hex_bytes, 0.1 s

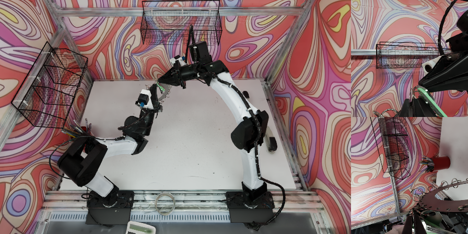R -68 572 571, -96 29 -3, 29 95 -6, 2. L -99 594 550, 24 -44 86, 97 3 -25, 3. Camera 937, -2 83 56, 100 2 0

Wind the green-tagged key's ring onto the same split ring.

7FC8027FB7FD8087DEFFF800800800800800800FFF
